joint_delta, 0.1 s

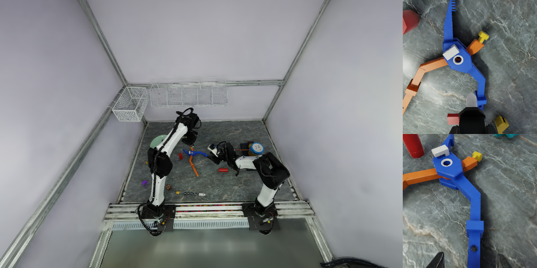R joints 29 103 44 23 -26 -16, 348 -23 58, 43 74 -52, 86 -51 -2, 40. L joints -27 122 124 -84 1 -86, 385 105 166, 9 -8 -99, 85 -52 12, 19. Camera -108 38 889, 62 0 -78, -2 -100 -1

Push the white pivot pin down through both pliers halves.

R500501502518503496501 L508534527442513461481
